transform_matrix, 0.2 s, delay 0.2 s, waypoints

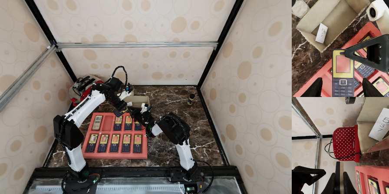R 393 53 137, 70 71 0, -3 3 -100, 14. L 376 98 190, 26 -23 -94, -71 -70 -2, 64. Camera -129 -55 885, 64 -1 -77, -1 -100 0
right matrix: 0.711 -0.033 0.702 0.393 -0.701 0.034 0.712 0.053 -0.047 -0.999 0.001 0.137; gripper: 0.014
left matrix: 0.655 -0.711 0.257 0.376 -0.672 -0.703 -0.232 0.098 0.346 -0.020 -0.938 0.190; gripper: 0.064

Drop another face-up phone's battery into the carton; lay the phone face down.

right matrix: 0.705 -0.033 0.708 0.403 -0.707 0.034 0.706 0.051 -0.047 -0.999 0.001 0.138; gripper: 0.000
left matrix: 0.677 -0.677 0.288 0.373 -0.628 -0.736 -0.254 0.132 0.384 -0.009 -0.923 0.229
